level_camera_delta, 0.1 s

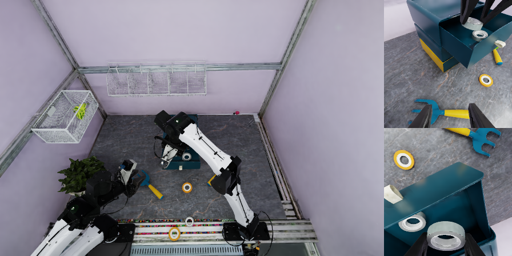R -92 669 410, -16 98 14, -89 -20 40, 45. L -237 691 305, 53 48 70, 80 -1 -60, 45. Camera 899, -1 77 64, 100 1 0

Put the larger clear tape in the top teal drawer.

R499518499494497496455 L500500500500500500501
